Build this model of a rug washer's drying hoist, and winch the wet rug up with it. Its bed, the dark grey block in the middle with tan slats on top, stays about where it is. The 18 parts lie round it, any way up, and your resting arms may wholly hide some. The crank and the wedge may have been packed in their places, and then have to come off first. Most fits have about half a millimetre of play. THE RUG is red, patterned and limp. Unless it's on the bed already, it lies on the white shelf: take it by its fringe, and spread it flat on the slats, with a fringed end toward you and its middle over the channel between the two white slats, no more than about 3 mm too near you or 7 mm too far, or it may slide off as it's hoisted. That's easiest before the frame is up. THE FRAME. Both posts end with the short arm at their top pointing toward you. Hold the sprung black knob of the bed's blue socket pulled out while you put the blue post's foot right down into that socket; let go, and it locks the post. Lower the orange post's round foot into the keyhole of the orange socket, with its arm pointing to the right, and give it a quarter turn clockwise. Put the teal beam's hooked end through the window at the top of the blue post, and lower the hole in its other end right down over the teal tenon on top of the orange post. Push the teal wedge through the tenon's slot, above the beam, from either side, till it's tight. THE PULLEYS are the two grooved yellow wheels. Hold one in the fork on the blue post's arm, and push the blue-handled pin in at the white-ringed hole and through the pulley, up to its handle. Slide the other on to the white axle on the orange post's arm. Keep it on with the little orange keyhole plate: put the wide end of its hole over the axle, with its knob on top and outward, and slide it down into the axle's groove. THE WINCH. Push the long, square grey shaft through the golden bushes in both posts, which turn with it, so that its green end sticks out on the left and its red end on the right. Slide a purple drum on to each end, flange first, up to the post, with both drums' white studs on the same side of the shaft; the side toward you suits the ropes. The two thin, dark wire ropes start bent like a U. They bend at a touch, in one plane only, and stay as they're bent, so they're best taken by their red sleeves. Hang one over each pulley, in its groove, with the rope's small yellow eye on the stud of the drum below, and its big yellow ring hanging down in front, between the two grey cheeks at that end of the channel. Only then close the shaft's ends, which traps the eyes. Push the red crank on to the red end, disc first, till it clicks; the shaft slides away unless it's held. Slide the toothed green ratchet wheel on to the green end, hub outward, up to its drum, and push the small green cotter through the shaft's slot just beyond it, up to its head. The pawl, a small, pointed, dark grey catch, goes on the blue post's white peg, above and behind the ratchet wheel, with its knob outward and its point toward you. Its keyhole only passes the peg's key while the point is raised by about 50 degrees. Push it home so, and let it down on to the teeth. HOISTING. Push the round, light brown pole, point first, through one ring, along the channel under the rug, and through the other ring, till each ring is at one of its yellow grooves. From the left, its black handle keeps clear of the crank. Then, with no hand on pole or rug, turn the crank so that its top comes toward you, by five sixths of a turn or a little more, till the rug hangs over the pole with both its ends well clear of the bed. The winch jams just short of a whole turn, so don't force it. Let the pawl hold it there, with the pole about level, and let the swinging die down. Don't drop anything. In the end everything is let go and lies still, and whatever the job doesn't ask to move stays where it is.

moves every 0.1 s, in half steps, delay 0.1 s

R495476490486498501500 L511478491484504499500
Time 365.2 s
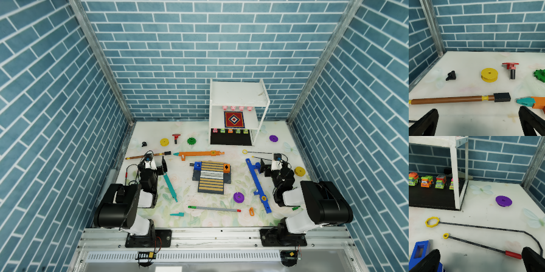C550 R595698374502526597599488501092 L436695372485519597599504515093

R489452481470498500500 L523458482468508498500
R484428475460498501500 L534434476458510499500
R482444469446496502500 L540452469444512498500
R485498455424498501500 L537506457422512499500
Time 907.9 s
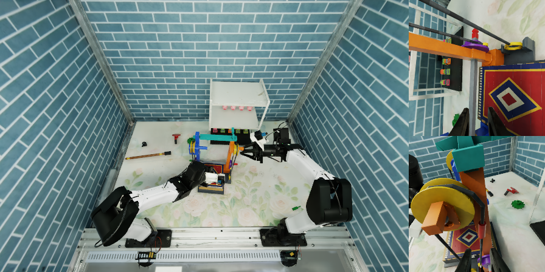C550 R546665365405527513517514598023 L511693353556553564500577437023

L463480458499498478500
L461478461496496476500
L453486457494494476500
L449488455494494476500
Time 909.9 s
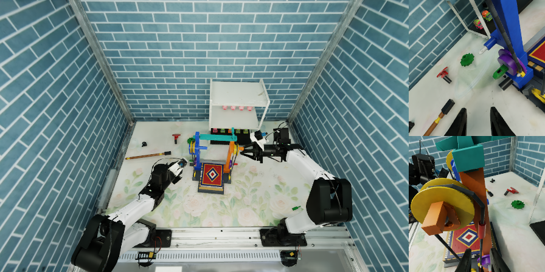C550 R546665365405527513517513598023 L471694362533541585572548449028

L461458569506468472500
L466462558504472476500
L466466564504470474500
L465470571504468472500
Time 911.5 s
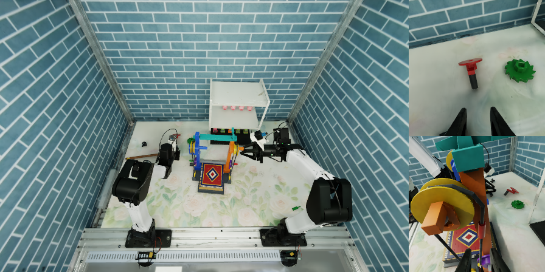C550 R546665365405527513517513598023 L459707399505544590599513489028

L493490547513486485500
L495494548511488487500
L495500540509488489500
L494498534507490489500
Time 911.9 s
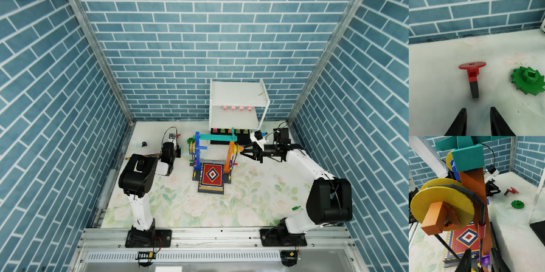C550 R546665365405527513517513598023 L459709405502542591600507494028

L494494530507490491500
L496492528507492491500
L496492526508492493500
L496496524508492493500
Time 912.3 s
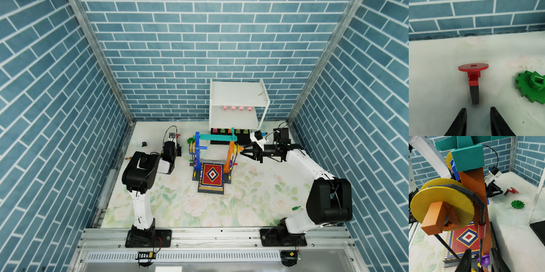C550 R546665365405527513517513598023 L459711408501542591600504497028

L496496524508492493500
L495492520508494493500
L497486516508496495500
L497482514508496495500
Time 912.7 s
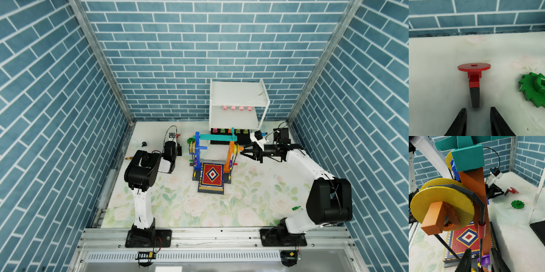C550 R546665365405527513517513598023 L459713409500542591600503499028

L497482514506496498500
L497484514506496498500
L497484512506496498500
L497490508
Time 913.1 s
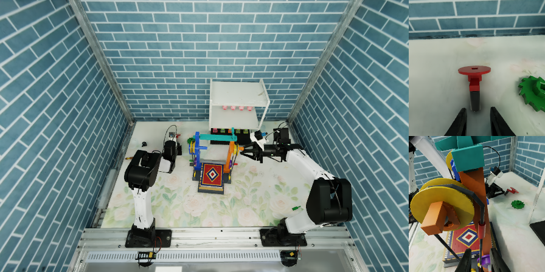C550 R546665365405527513517513598023 L459712411499541591600502500029

L496496504
L498498502
hold
hold
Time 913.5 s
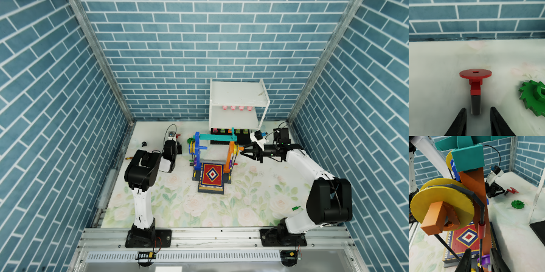C550 R546665365405527513517513598023 L459711411499540592600501501029

hold
L497506518
L496514532
L497518540
L498518532
L501514522
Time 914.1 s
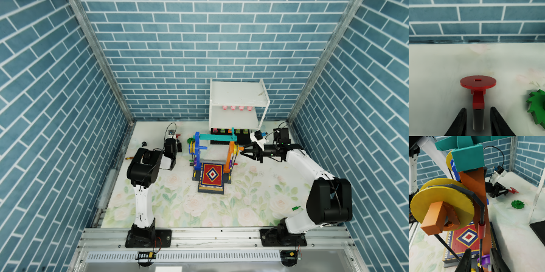C550 R546665365405527513517513598023 L458713417497538592600501502029

L503512516
L503516514496504502500
L503518512494504502500
L503520512494504502500
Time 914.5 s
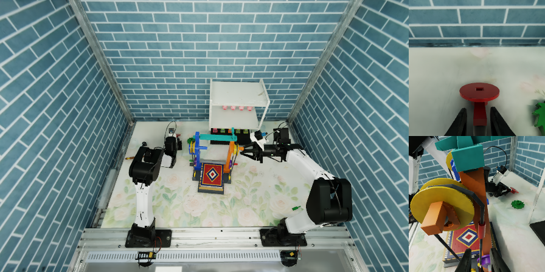C550 R546665365405527513517513598023 L457713421497537593600501503029

L503520510494504502500
L503520508494504502500
L504518502492504503500
L504516498492504503500
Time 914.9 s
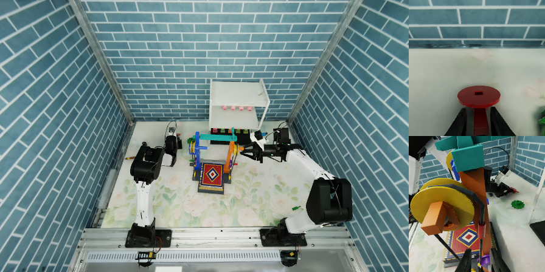C550 R546665365405527513517513598023 L457714423496536593600500504029

L504514496492504503500
L504514496494504502500
L504514496494504502500
L504514496494504502500
L504512496494504502500
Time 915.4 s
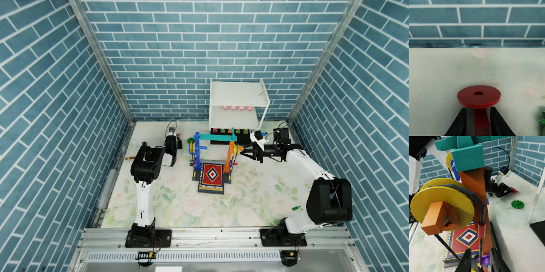C550 R546665365405527513517513598023 L457714423497537593600501504029

L504510496494504502500
L502506498
hold
hold
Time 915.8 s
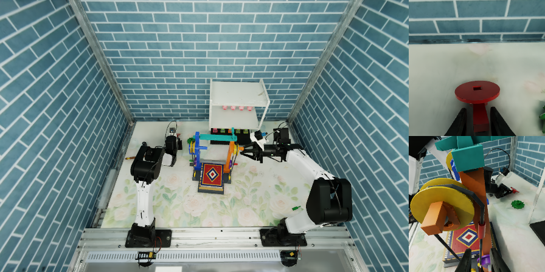C550 R546665365405527513517513598023 L457716423498540592600501502029

hold
L502496500
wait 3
L500498500502500500472
L500496500502500500472
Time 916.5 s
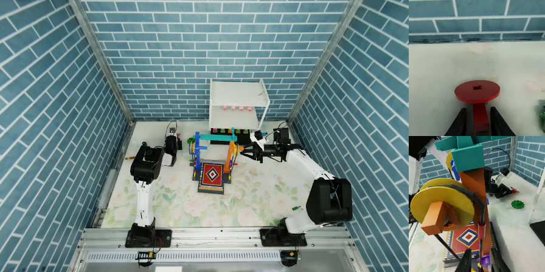C550 R546665365405527513517513598023 L457716422498540592600502502021

L500496500502500500488
L500496500502500500488
L500498500502500500487
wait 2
L500484500
L500470500
L500444500
L500420500
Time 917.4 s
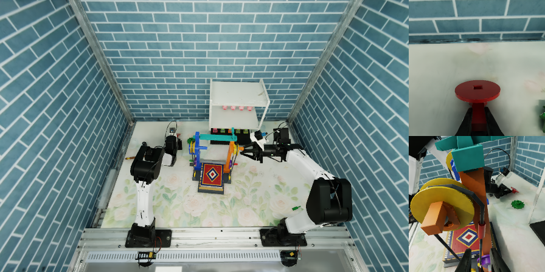C550 R546665365405527513517513598023 L457716422498540591600502501013

L500420502
L502436504
L500462504
L500482500
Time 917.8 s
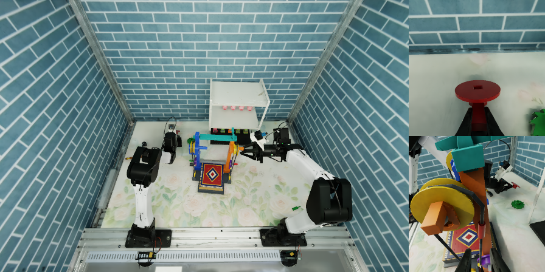C550 R546665365405527513517513598023 L457708423498539592600502502013

L500482500
L500478500
L500476502
L500474504
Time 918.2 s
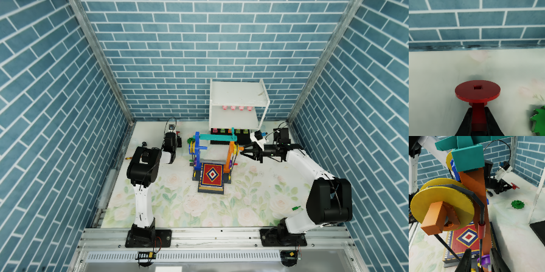C550 R546665365405527513517513598023 L457709422498541591600502501013

L502480504
L500490502
hold
hold
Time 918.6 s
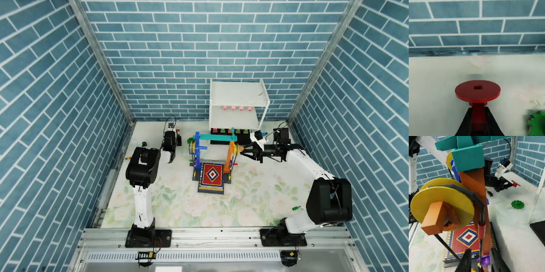C550 R546665365405527513517513598023 L457706423498539592600502501013

hold
L508492471502502494490
L514482445501504488490
L519472421503506482490
L514474445507504484490
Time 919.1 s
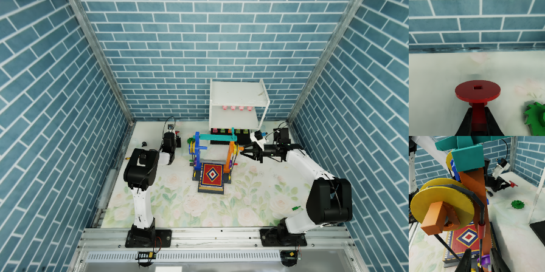C550 R546665365405527513517513598023 L457705417499541591600501501013

L522472446509506479490
L528478440507508478490
L531482418504508476490
L526480444507506480490
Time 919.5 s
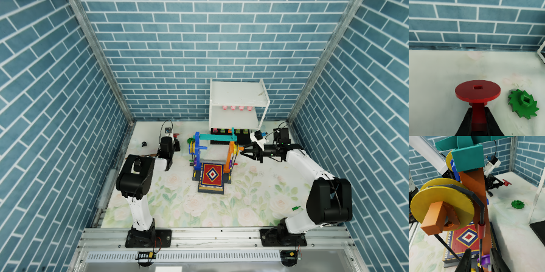C550 R546665365405527513517513598023 L459700407504538592600493499013

L526474446509506479490
L526478440507506478490
L527480418504508476490
L524482442505506480490
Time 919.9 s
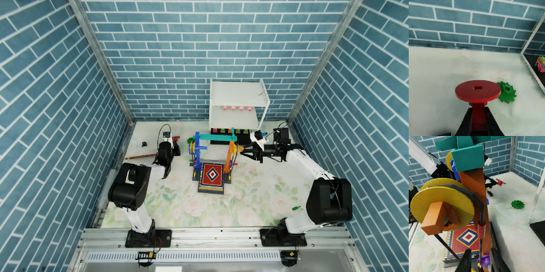C550 R546665365405527513517513598023 L462695397509535593599486496014

L524480444505506480490
L524484438503506480490
L527486418501508478490
L520490441501506482490
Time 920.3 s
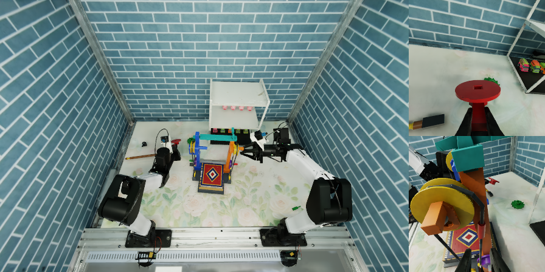C550 R546665365405527513517513598023 L465689388515530594597478492014

R496490474496510496500 L520494441499506480490
R493480448491518493500 L522504432495506480490
R489470425489524489500 L524504414495508478490
R490472445493518490500 L520506439495506482490
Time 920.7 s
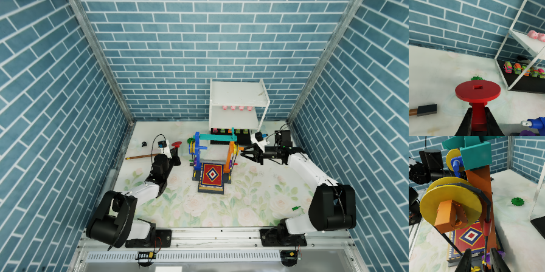C550 R546664360406529517522516596023 L468682377520524595595470487014

R487480459490518497500 L516508441493506482490
R488498465480518499500 L516514435491506483490
R483500453476518502500 L520512416489508481490
R488492467486514501500 L514514439491504487490
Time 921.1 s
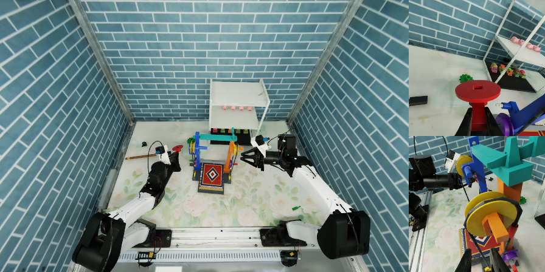C550 R544659352408531522529519594023 L471677367527519595591462482014

R486486471486512507500 L514516443489504485490
R482492473483510511500 L514528439485502485490
R478492465481510515500 L517522427485504483490
R475482462481508519516 L519508427489506481490
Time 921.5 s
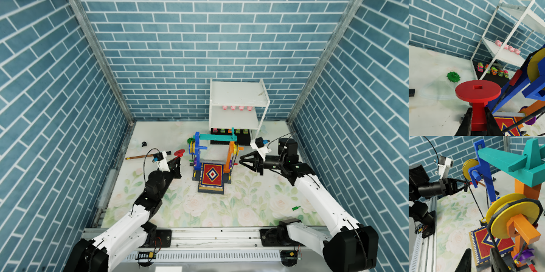C550 R541657346407529524532528591023 L476671356534513593586455475014

R474474464482508523516 L521508430489506479490
R476476472484508523508 L518524445485504483490
R474476474482508525500 L525524450483506483490
R472472474480508529500 L527516454485508481490
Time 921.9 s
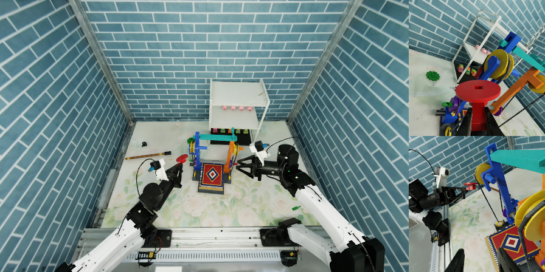C550 R537654339405522522529540587039 L481662343542503591576445466014

R476472478484508527500 L526514462487506485490
R476466478484508531500 L530498466493508478490
R474462478484510533500 L534488470494510476490
R479468479486508529500 L530486476497508478490
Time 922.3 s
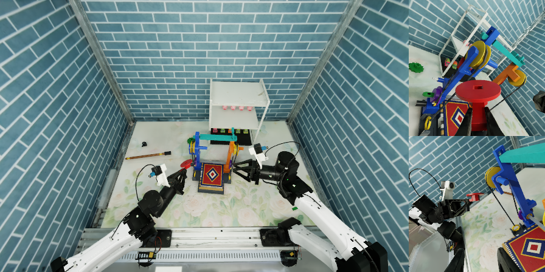C550 R532652334403512521524554581039 L487660335550500586567437461014

R479464479486508533500 L534470474500510472490
R479460479484510537500 L540456471502512468490
R481466481486510533500 L536462476502510470490
R481458479486512535500 L538456475502512468490
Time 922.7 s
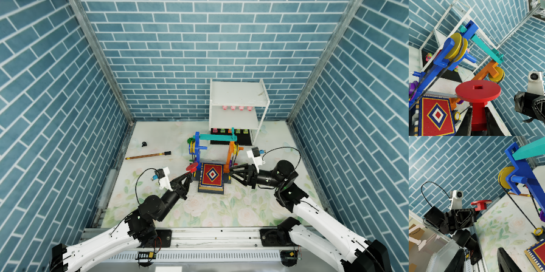C550 R527650328402502519516565575039 L493655328558493581555430454014

R483452481485514539500 L542446471504514464490
R487460483488512533500 L536452476504512470490
R489462487486514535500 L538448473504514468490
R491460489486514535500 L534444474506512466490
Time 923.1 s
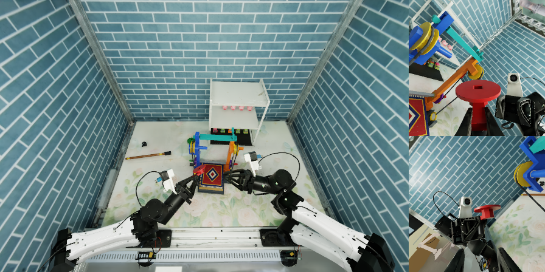C550 R522646323402491519507573568039 L500649323564484575542425449014

R489464485486512535500 L536444472506514466490
R498470496490512527500 L525456480504510472490
R502474502492514525500 L517456485502508474490
R502476500491514523500 L515458485502508476490
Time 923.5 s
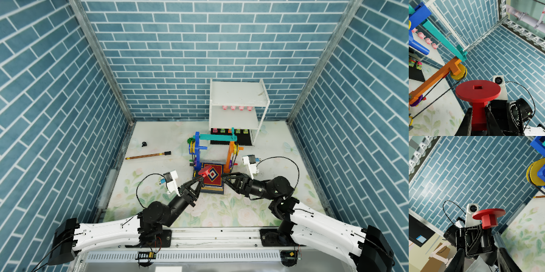C550 R518643319404481522499578563039 L505643319566474571529422444014

R500482494491510521500 L519464485501508480490
R502484498493510518500 L519474487501508484490
R506486502495510518500 L517478489501506486490
R506486500495510516500 L517480489499506486490
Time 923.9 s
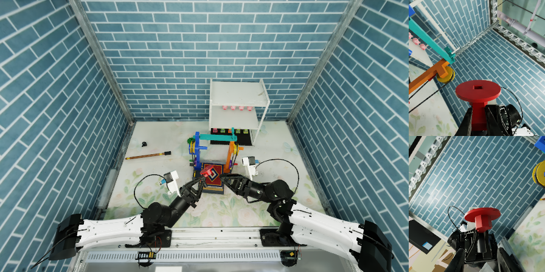C550 R516640318406476524495580559039 L507638317566468568521421442014

R504488498495508516500 L517482489499506488490
R504486496495508514500 L517482489499506488490
R506488498497508514500 L513486491499506490490
R510492499499508512500 L512490493499504492490
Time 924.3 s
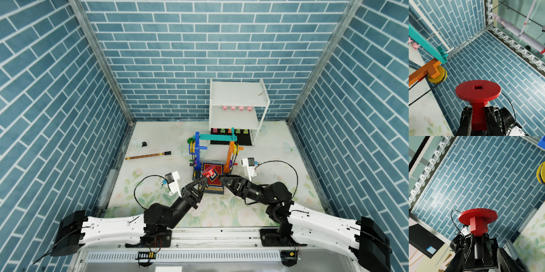C550 R515639317407473526492582557039 L509635315566464566516421441014

R510494501499508510500 L510496497500504494490
R510496503498506506500 L510498497
R510496501500506506500 L510500497
R510496501500504506500 L510504497
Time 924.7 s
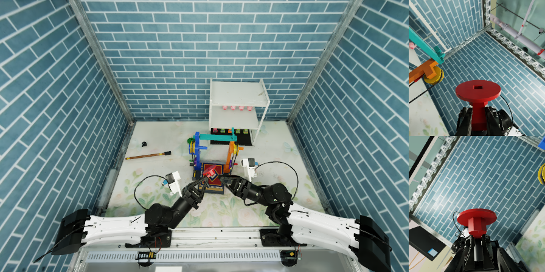C550 R515639317408471527491582557039 L509634315565462565514421440014

R508496499500504506500 L508502497
R506494498 L508502497
R504494498 L506502498
R504496500 L504500498
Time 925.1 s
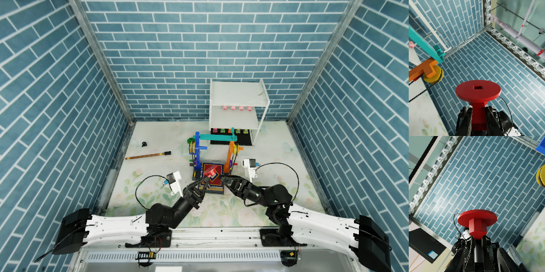C550 R516639317409469529490582557039 L510635315566462565513420441014

hold
hold
R498504500
hold
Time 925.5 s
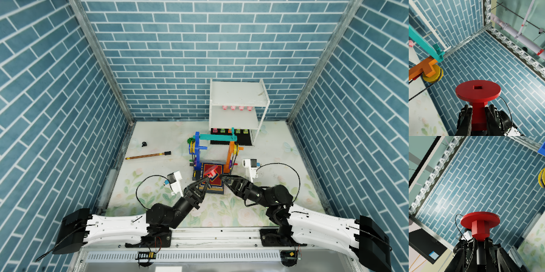C550 R516638317410468529489581557039 L511635315566462565513420441014

hold
hold
R486498505
R477494510
R471488510502500498500
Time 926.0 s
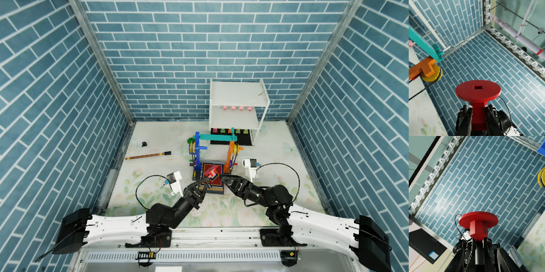C550 R516639317409469529490582557039 L510635314566462565512420441014

R472472508
R480460505508500505500
R482460505509502507500
R482466505506502506500
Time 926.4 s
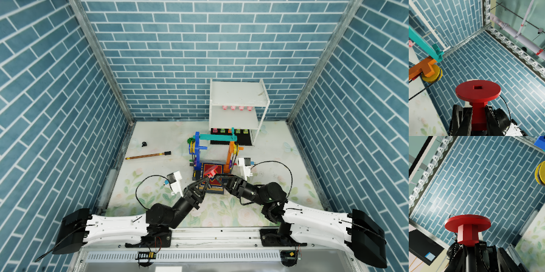C550 R512640319409472529492583555039 L510635314566462565512420441014

R482468505506502506500
R484464505508502505500
R488466505508502505500
R492468505506502506500 L504508500
